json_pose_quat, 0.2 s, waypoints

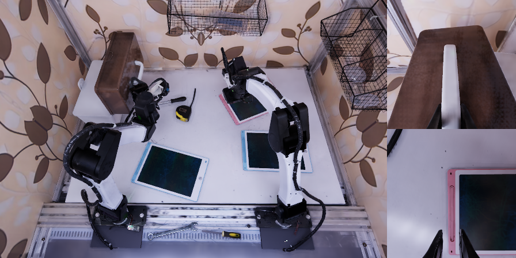R 487 -133 89, 33 15 -93, 39 -92 -1, 18. L 470 264 223, 89 46 0, -2 4 -100, 18. Camera -131 5 917, 49 3 -87, 2 -100 -2
{"right": {"position": [0.487, -0.133, 0.089], "rotation": [0.040, -0.964, -0.193, -0.180], "gripper": 0.018}, "left": {"position": [0.470, 0.264, 0.223], "rotation": [0.611, -0.596, 0.381, -0.355], "gripper": 0.018}}

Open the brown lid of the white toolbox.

{"right": {"position": [0.486, -0.133, 0.089], "rotation": [0.040, -0.964, -0.193, -0.179], "gripper": 0.017}, "left": {"position": [0.471, 0.264, 0.220], "rotation": [0.609, -0.599, 0.378, -0.357], "gripper": 0.000}}
